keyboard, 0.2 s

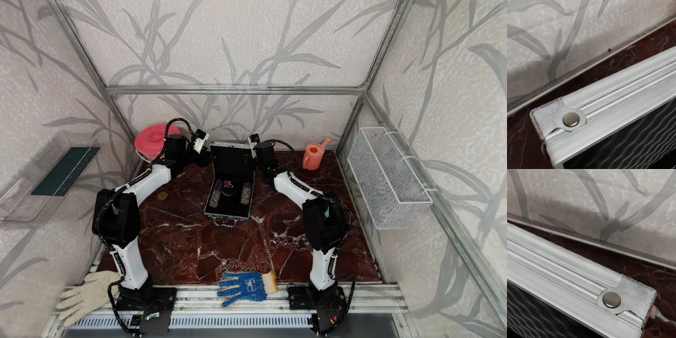R -2 678 640, -34 45 83, 93 0 38, 57. L -194 673 659, 55 44 71, 79 -1 -61, 57. Camera 886, 0 77 64, 100 0 0

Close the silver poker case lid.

R> x1
